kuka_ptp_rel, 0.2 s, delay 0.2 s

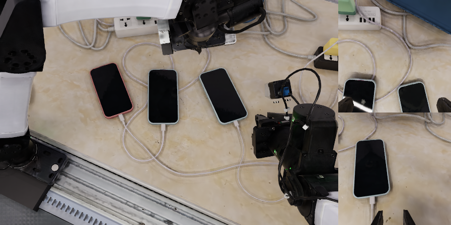R joints 27 61 16 6 -5 -6, 262 -158 87, 67 42 -61, 55 -83 4, 23. L joints -46 116 100 -63 -29 -77, 358 45 148, 49 20 -85, 51 -86 10, 94. Camera -88 -94 702, 41 18 -89, 40 -91 0

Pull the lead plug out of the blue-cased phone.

R: PTP_REL {A1 -0.35, A2 1.60, A3 -0.41, A4 1.25, A5 -1.21, A6 -0.91}
R: GRIP(22.1)
L: PTP_REL {A1 -0.37, A2 5.78, A3 7.09, A4 -2.86, A5 1.97, A6 -2.50}
